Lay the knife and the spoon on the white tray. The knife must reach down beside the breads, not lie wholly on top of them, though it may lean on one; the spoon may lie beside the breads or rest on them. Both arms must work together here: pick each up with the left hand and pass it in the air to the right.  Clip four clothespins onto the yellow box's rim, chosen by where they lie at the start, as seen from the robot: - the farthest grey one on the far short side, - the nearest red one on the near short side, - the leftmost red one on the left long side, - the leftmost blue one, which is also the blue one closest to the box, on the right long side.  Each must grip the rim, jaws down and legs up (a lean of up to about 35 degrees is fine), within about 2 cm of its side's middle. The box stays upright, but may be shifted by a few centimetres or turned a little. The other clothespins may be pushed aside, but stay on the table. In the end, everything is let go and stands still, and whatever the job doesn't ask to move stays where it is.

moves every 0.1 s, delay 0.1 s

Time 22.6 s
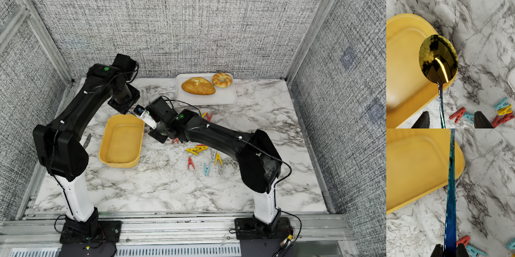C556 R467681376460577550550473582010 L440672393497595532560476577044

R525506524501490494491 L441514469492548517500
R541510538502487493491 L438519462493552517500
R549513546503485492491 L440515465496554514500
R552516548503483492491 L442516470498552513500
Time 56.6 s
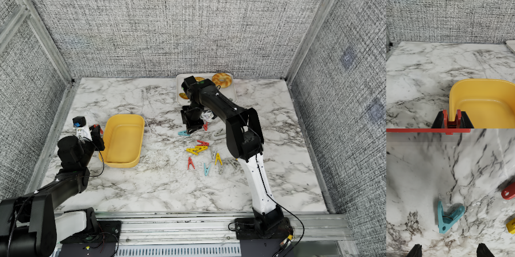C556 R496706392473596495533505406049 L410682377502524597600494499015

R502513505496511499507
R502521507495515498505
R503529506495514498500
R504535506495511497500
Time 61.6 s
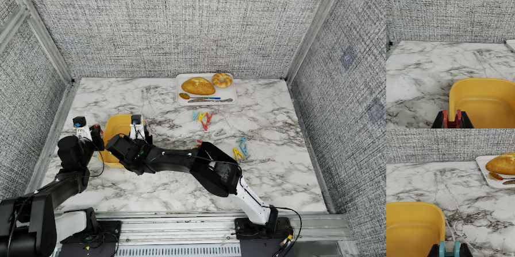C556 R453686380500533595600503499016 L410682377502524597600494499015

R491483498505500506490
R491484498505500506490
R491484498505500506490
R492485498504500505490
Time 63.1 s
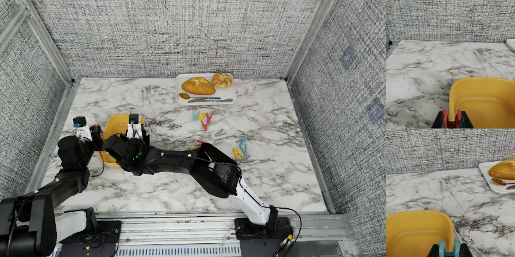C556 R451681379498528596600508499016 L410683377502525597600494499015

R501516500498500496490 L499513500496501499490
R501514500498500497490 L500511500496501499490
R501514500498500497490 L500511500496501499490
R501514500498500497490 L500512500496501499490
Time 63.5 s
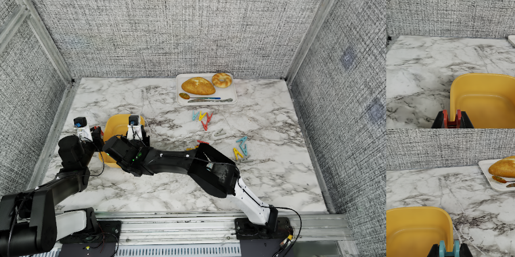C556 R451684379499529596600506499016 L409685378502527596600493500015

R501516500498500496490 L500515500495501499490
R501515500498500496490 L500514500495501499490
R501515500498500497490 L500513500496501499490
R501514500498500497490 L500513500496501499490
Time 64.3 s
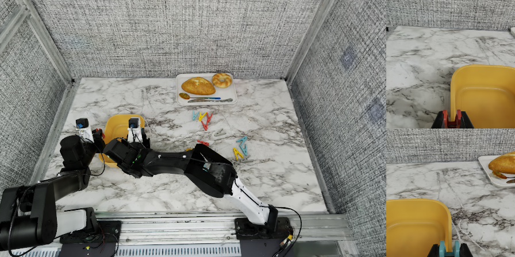C556 R450689379500530595600503499016 L409690378503532595600492500015

R501515500498500496490 L500516499495500499490
R501514500498500497490 L501514499495501499490
R501511500499500497490 L500511499496500499490
R501508500 L500508499
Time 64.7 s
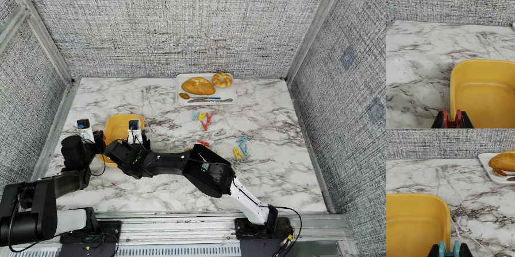C556 R450692379501531595600501499016 L409692378503535594600492500015

R501506500 L500507499
R501506500 L500507499
R501507500 L500507499
R501507500 L500507499
R501506500 L500507499
R502504500 L500506499
R502502500 L500504499
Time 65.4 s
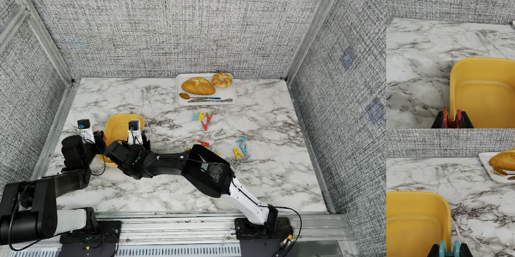C556 R450693379501531595600500499016 L410693378503536593600492500015

R502502500 L500502499
R502502500
R502502500
R502502500
R502502500
R502502500
R502502500
R502502500
R501502500
R501502499
hold
R501502500
R501502500
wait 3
R501501500499500500536 L500501499500500501536
R501501500499500500536 L499501499500500501536
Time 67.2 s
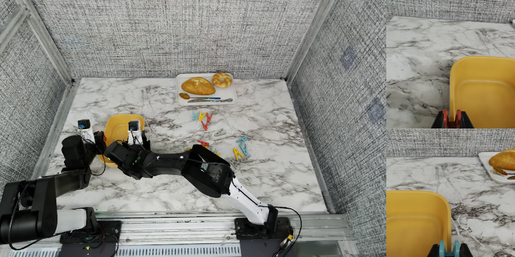C556 R451694379501531595600499499019 L410694378504537593600491500019

R500500500500500500526 L499501500500500501527
R497497500
R497497501501499503500
R497497501501500504500 L501498500
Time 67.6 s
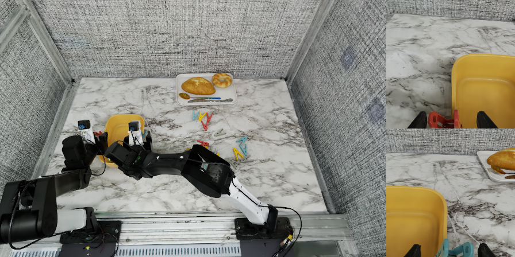C556 R451695379502532595600496499050 L409695377503539592600491501049

R497497501501500503500 L501497500
R498495499 L501499498500501500500
R499494499500500501500 L501501496498501500500
R500484495499500501500 L501492492497501500500
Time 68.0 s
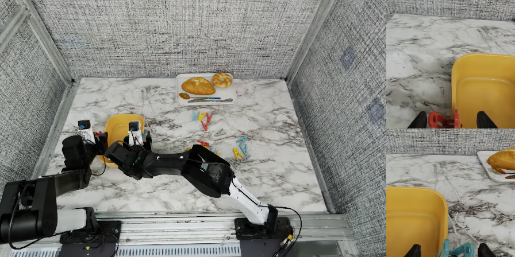C556 R451695379502532595600497499050 L409695377503539592600491501049

R499475491498499500500 L500482488496501501500
R508462491492497505500 L508466487499506510500
R514447492488496511500 L516458489501511519500
R538448498479498516500 L535470488498521528505
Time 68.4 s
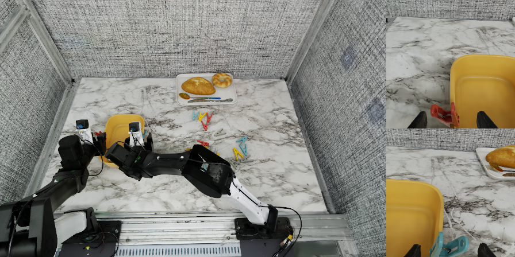C556 R453695377502536593600493500050 L410688374503539592600496498049

R559460503472500518500 L549488485494527535505
R578481510467506518500 L556503481491532539506
R582497509464509517500 L555507480491533542500
R576506503463512519500 L553502480493535543505
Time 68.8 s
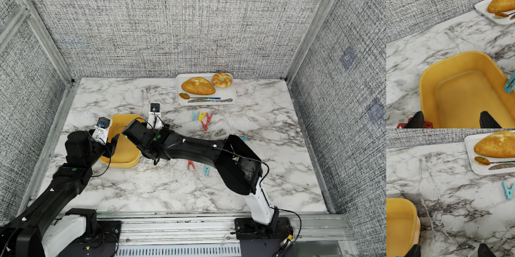C556 R468682380497553585600508498050 L425682371517542589594522472055

R570507496463513520500 L552498481495536543500
R565506494465516522500 L551499482495538544505
R563505493466519522500 L550503481495539545500
R558507492467521522500 L549505480495540545506
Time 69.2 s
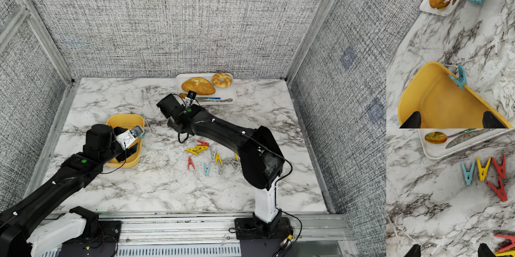C556 R496685388501580560594521472050 L448682365532559574553554434061

R553507493469523522500 L548505480496541544500
R546506495471524522500 L545508481496541543506
R541511496472524520500 L542511481497540541500
R537522496471524518500 L539515481497539540500
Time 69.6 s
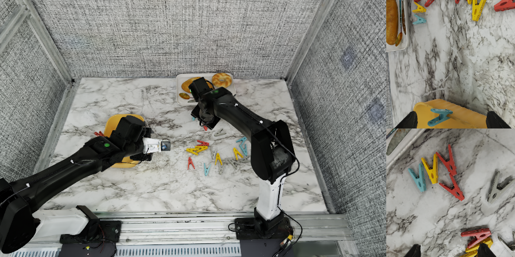C556 R517689392498593536577524441050 L467683361533576556494561421068

R535530494470524517500 L538518481496539539500
R530530494472522515500 L536521483496537538500
R526526495476520514500 L534523484496536536500
R517518495481515512500 L531527483496535535500
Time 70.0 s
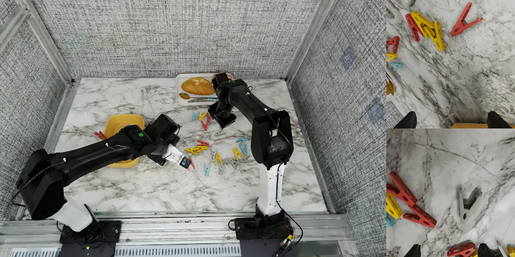C556 R532701395492599511556514419050 L484690357523588541443546432069

R511512494485512510500 L528529484495533533500
R503503494490507508500 L525530486495529530500
R499497494494505506500 L521531487495526527500
R496493494496503504500 L514525489496520522500
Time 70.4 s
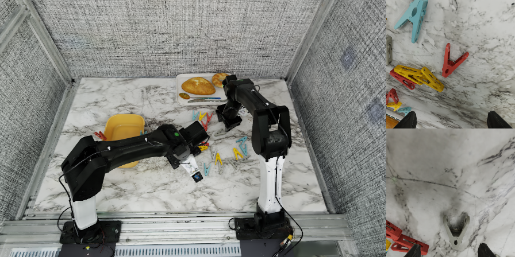C556 R538707396487599501546507411050 L496698354511594532416526452069

R497492494497502504500 L509519490496516518500
R497492494497502503500 L502510492497510512500
R497493494497501503500 L499504494498505508500
R498493494497501503500 L495501495498502506500
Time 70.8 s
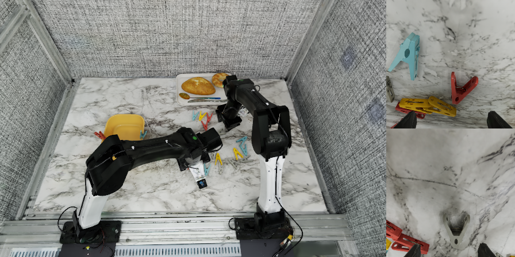C556 R537707396486599500545507411050 L503706353502596529406511469069

R497493494497501503500 L495500495499501506500
R498493495497501502500 L495500495499501505500
R499494497 L495501495498501505500
R500496498 L495501495498501505500
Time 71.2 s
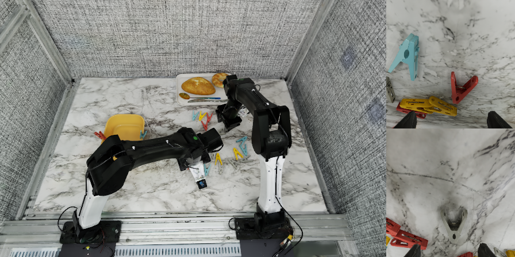C556 R537706395484599499544506411050 L504706353501596529405511470069

L494501495498500505500
L495501495498500504500
L495501496499500503500
L497501498
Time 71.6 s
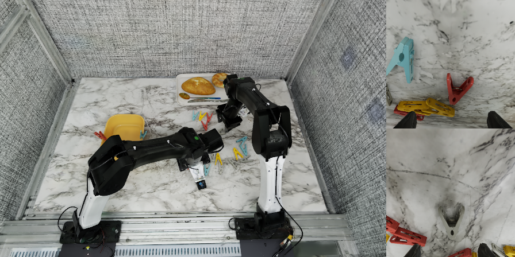C556 R537706394484599497544505410050 L503706352499596528405507470069

hold
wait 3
R500503501 L501503500499501501500
R501506501499499500500 L501506500499503502500
R502514501496498500500 L502514501498505504489
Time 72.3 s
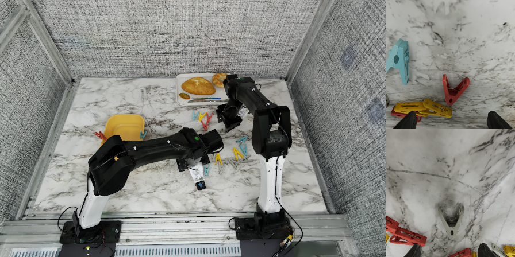C556 R537706394484599497544505410050 L502707351497596527405506470069

R503522502494497499500 L502520501498507505489
R503527501494497499500 L503521502498506504493
R503527498495497499500 L503520502499505502500
R501521497497498500500 L504515502500503500500
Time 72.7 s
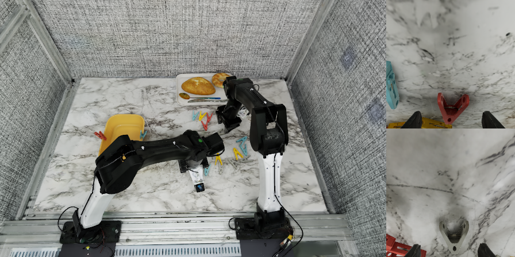C556 R537711395484599493544500410050 L502713351493597525403499475059

R501517499 L503512502
R501515497 L500511501
R501515495 L497510499
R501513494498498499500 L496509498
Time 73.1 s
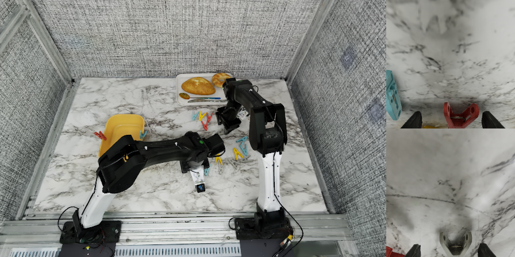C556 R537713396484599493544501410050 L503715352494597525403500476059

R501511495 L497507499
R501510495 L497506499
R500510495 L497506499
R500510494497498500500 L497506499
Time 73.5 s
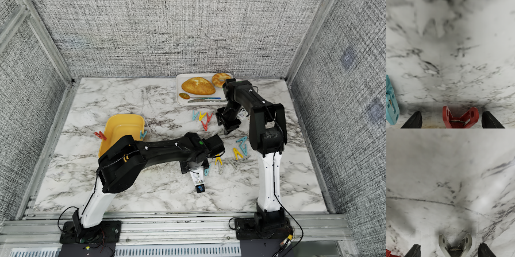C556 R538714396484599493544501410050 L503716352494597525403500476059

R500509495 L497504499
R500506497 L498503499
R500503498 L498503499
L498503499
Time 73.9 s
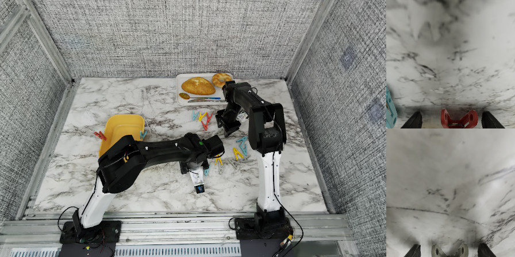C556 R538716395485598491545498411050 L503717352494597525403500476059

L498503499
L498503499
L498503499
R500499500500500500460 L498503499499500501460
R500499500500500500460 L498503499499500501460
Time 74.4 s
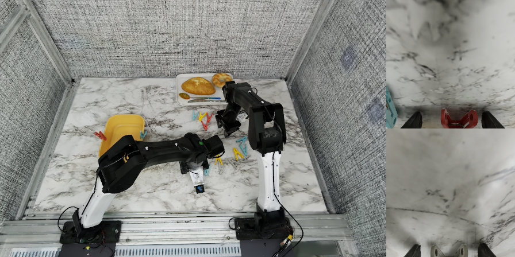C556 R538717395485598490546498411050 L503717352494597525403500477059

R500499500500500500470 L497503499498500501460
R500499500500500500486 L497503499498500501479
R500499500500500500486 L498502498498500501486
R500499500500500500486 L499502497498500501486
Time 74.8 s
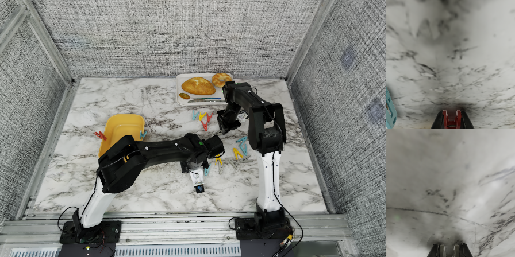C556 R538717395485598490546498411015 L503717352494596526403500477015

L499502498499500501486
R496495502503498501490 L496498496497500499490
R492491505506496503490 L494494495495499498490
R478474509515489507490 L485475492492497492490
R465456513524482511490 L476455489488495486490
R449437516533475514490 L466435488486492480490
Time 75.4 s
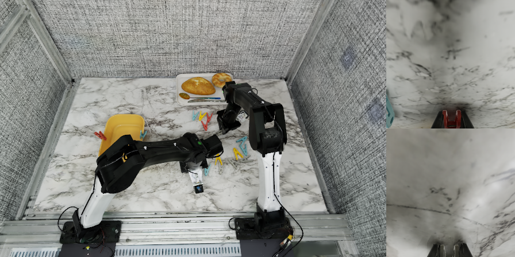C556 R536716394483598493550502413015 L500716351495597522403500476015

R439421520539471517490 L467418494488490474490
R436420521542469517490 L467416494490489470490
R438426520541468517490 L464424492489489470490
R437437519540467516490 L460438489487487471490
